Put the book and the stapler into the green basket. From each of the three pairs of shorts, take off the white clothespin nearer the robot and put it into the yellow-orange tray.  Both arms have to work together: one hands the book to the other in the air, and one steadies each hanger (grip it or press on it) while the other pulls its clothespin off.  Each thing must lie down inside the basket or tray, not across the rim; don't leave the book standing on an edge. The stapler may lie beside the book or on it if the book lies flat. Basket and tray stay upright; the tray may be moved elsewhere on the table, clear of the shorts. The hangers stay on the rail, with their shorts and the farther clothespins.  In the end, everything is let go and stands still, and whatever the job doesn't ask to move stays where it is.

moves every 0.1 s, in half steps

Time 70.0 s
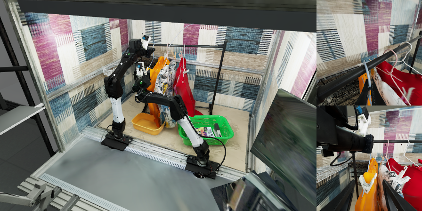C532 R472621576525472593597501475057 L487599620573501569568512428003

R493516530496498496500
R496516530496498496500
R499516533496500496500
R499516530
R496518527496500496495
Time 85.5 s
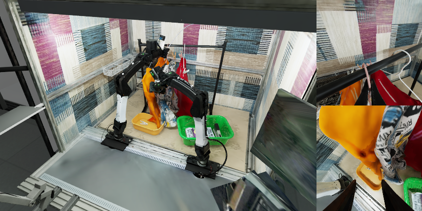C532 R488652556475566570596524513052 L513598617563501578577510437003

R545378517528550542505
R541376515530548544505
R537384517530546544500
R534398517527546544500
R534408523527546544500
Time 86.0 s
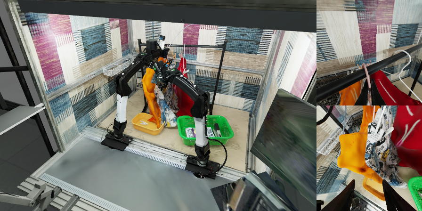C532 R494636560485551585590542491056 L513598617563501578577510437003

R531416528528546542500
R531432537526544537500
R531444542524542532500
R531450537520536528500
R534456531518530524500
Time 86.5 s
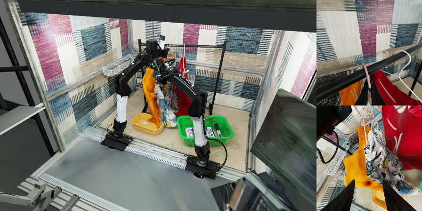C532 R497629566498539592580556478056 L513598617563501578577510437003

R537458525517526520500
R535462521514524517500
R530466518513520516500
R525470517511518514500
R525474514511516511500
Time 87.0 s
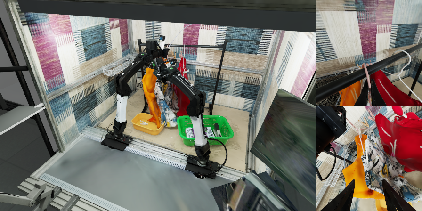C532 R501627571507535593574561472056 L513598617563501578577510437003

R525472514511514511500
R524470513511514511500
R518472510511510511500
R514476506509508511500
R511476503507506510500
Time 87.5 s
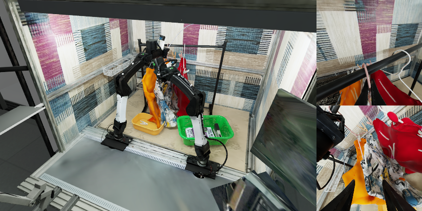C532 R503626573510532594571564470056 L512598617563501578577510437003

R513480501506506508500
R513480501506504506500
R513482499506504506500
R511482497506504506500
R508482497504502504500
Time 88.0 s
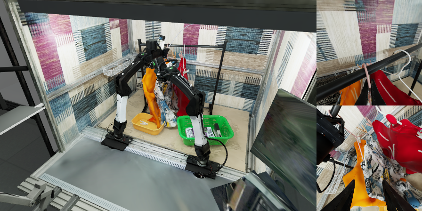C532 R503625573512531594569565470056 L512598617563501578577510437003

R507484496
R507486496
R504490496
R504492496
R504492496
R503492497
R503492497
R503494497
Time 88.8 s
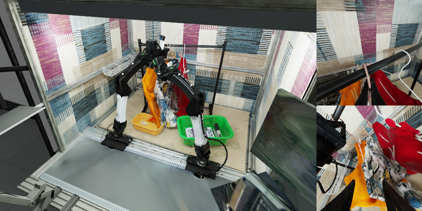C532 R504624573512530595569566470056 L512598617563501578577510437003

R503498497
R501500499
hold
R496508501
R494508503
R494508503
R504516521
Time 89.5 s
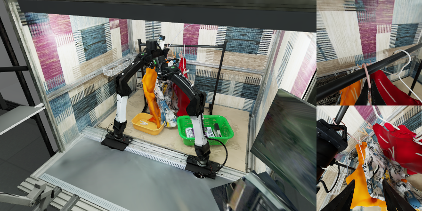C532 R505622573512530595568567471056 L512598617563501578577510437003

R514522537
R513522535
R507516535
R496506530501494501500
R494508531501494501500
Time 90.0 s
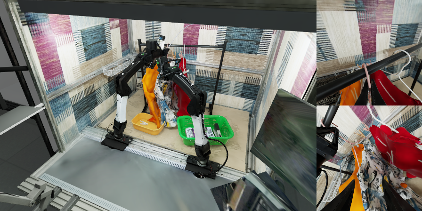C532 R509625579514530594567567469056 L512598617563501578577510437003

R489512525500492500500
R489518528499494499500
R485522527497494497500
R483522528497494497500
R483526531496494496500
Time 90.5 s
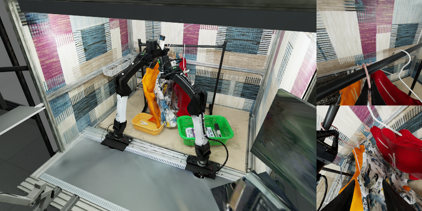C532 R511625582513529595567568470056 L512598617563501578577510437003

R482526530496494496500
R482522527497494497495
R483516523499494499495
R484512518500496500495
R486512517499496499495
